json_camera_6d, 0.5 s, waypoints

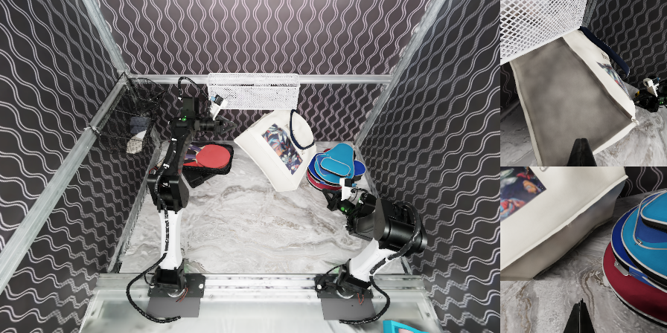R 336 111 931, -54 -50 68, 81 -7 58, 0. L -68 -170 864, 93 -3 38, 35 47 -81, 0. Camera 883, 0 -62 -79
{"right": {"position": [0.336, 0.111, 0.931], "rotation": [0.245, -0.860, -0.447, 0.808, -0.073, 0.585], "gripper": 0.000}, "left": {"position": [-0.068, -0.170, 0.864], "rotation": [0.151, -0.880, -0.451, 0.346, 0.474, -0.810], "gripper": 0.000}}

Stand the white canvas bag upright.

{"right": {"position": [0.249, 0.115, 0.933], "rotation": [-0.108, -0.693, -0.712, 0.573, -0.629, 0.525], "gripper": 0.000}, "left": {"position": [-0.068, -0.170, 0.864], "rotation": [0.151, -0.879, -0.452, 0.346, 0.475, -0.809], "gripper": 0.000}}
